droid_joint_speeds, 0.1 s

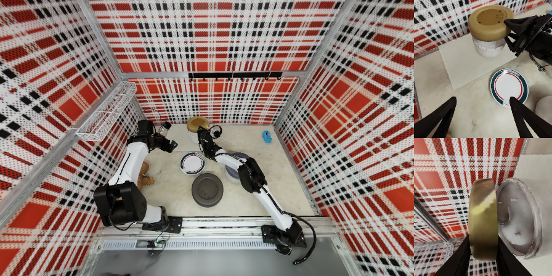R joints 47 152 124 19 26 94, 552 163 155, 93 34 -14, -13 -4 -99, 36. L joints 14 85 72 -42 25 31, 385 327 208, 61 -28 -75, -42 -91 0, 91. Camera -49 62 796, 64 6 -77, 8 -100 -1

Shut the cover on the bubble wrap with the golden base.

[0.00, 0.00, -0.04, 0.06, 0.00, -0.01, 1.00, 0.03, 0.00, -0.04, 0.02, 0.01, 0.02, 0.01]
